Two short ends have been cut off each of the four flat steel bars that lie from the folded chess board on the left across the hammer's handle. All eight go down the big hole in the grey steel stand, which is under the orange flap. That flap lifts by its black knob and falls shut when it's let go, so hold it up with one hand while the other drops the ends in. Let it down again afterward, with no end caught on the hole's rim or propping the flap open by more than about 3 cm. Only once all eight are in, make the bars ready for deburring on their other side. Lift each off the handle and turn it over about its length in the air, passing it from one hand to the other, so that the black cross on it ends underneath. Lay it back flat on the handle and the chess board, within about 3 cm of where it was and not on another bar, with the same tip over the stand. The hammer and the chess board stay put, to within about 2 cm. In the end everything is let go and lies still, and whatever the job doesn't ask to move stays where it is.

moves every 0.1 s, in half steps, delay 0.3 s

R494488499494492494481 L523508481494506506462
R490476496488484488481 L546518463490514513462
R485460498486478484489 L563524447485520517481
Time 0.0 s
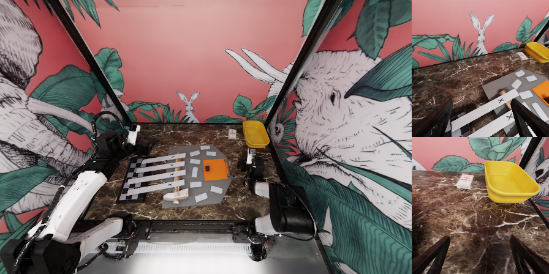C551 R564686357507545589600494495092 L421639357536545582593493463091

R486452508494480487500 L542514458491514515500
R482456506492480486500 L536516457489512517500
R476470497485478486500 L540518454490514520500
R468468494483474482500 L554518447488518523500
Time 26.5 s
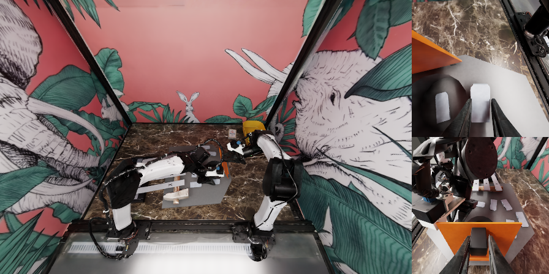C551 R524657340411545493492500600024 L511682318564575481479493402029

L489468636510438492490
L489468636510438492490
L489468636510438492490
L500500500500500500490
hold
L499500506
L498496511
L498496511
L482486510501490498490
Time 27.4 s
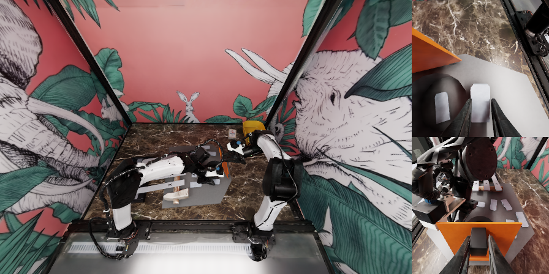C551 R524657340411545493492500600024 L511683318564575481479493402029

L465476511504484498490
L452468520504480498490
L443460531503478499490
L454456547504478498490
L466452554506478494490
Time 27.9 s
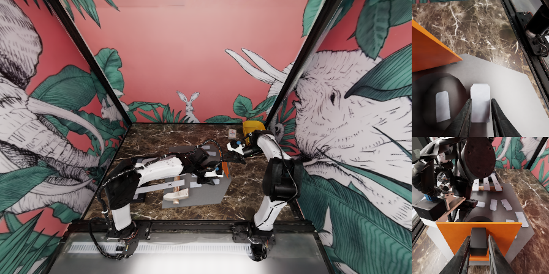C551 R524657340411545493492500600024 L509683318565574484482494402029

L486450560508480491490
L499450563509480489490
L507450549509486489490
L520450552512486488490
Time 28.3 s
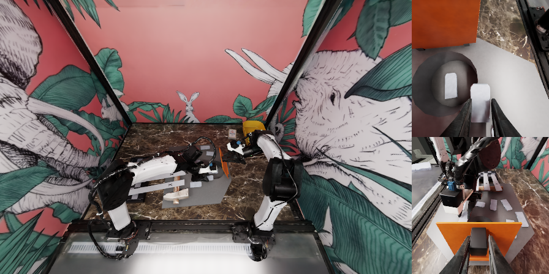C551 R524657340411545493492500600024 L502683324564576490493493401029

L531452549511488486490
L535456550511488486490
L532454543511492486490
L532454539511492486490
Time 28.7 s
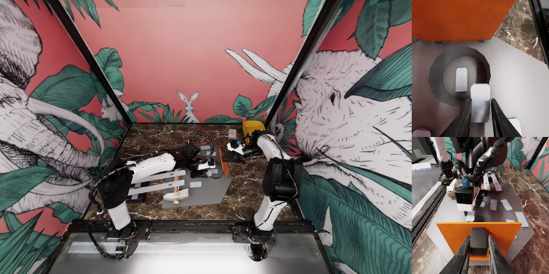C551 R524657340411545493492500600024 L500683330563577495500493400029

L533454534511492486490
L535456531511492486490
L538456530511492486490
L539458529511494486490
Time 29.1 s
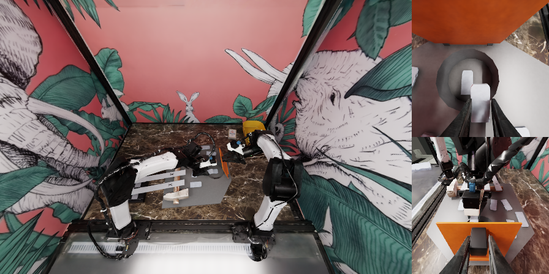C551 R524657340411545493492500600024 L502683333564577498504494400029

L539458529511494486490
L536460522510496487490
L530460516510498487490
L527460514510498487490
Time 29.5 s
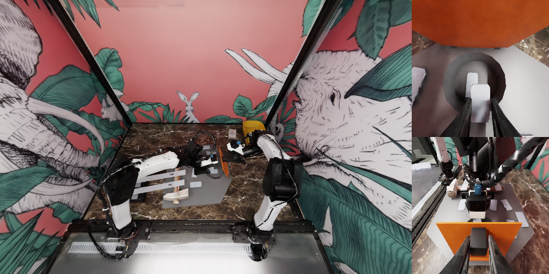C551 R524657340411545493492500600024 L504683336564577502509495401029

L523460512509500489490
L523460512509500489490
L521458511507500488490
L521458511507502488490
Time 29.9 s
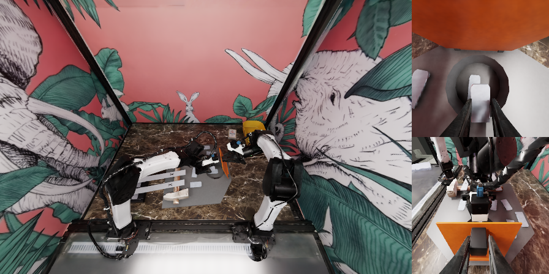C551 R524657340411545493492500600024 L506684337564577503511496401029

L517464511507502488490
L511472505505502491490
L506482499503502495490
L504486498
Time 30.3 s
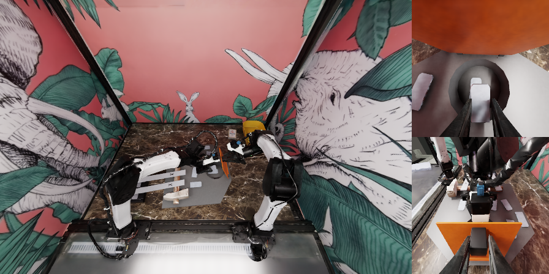C551 R524657340411545493492500600024 L508681339566575506511498401029

L502486497
L501486498
L501488498
L500488500
L500490500
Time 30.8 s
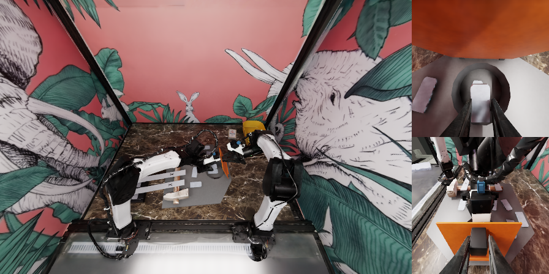C551 R524657340411545493492500600024 L508680339567574506510498401029

L500492500
hold
hold
hold
